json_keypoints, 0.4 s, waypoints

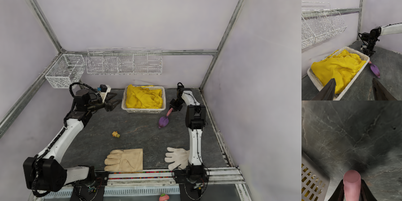R 480 -241 25, 3 37 -93, -53 -78 -33, 24. L 372 139 317, 57 -80 -18, -82 -58 2, 59. Camera -111 -43 879, 63 -3 -77, -3 -100 1
{"right": {"points": [476.0, -285.2, 136.1, 491.2, -223.4, 32.1, 467.9, -257.8, 17.5]}, "left": {"points": [303.9, 235.0, 338.8, 339.5, 115.7, 317.4, 404.1, 161.6, 316.1]}}

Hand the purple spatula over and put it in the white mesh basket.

{"right": {"points": [470.0, -321.0, 133.5, 461.5, -267.2, 26.1, 456.5, -285.4, 19.3]}, "left": {"points": [304.1, 235.2, 338.8, 339.6, 115.9, 317.4, 404.0, 161.4, 316.1]}}
